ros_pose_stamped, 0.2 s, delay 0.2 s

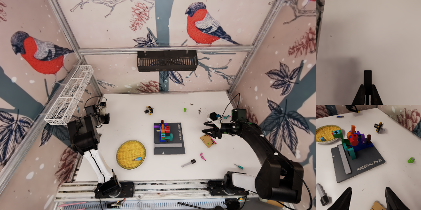R 282 -208 181, 37 77 -52, 90 -43 -1, 47. L 473 445 42, 69 -10 -71, -14 -99 0, 10. Camera -119 63 883, 64 0 -77, -2 -100 -1
right_pose: {position: {x: 0.2820, y: -0.2085, z: 0.1812}, orientation: {x: -0.739, y: -0.464, z: -0.413, w: 0.262}}
right_gripper: {position: 0.0465}
left_pose: {position: {x: 0.4726, y: 0.4447, z: 0.0419}, orientation: {x: 0.924, y: -0.064, z: 0.377, w: 0.026}}
left_gripper: {position: 0.0100}

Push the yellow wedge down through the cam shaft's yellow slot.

right_pose: {position: {x: 0.2821, y: -0.2087, z: 0.1810}, orientation: {x: -0.739, y: -0.464, z: -0.412, w: 0.262}}
right_gripper: {position: 0.0467}
left_pose: {position: {x: 0.4731, y: 0.4436, z: 0.0466}, orientation: {x: 0.920, y: -0.068, z: 0.386, w: 0.026}}
left_gripper: {position: 0.0000}
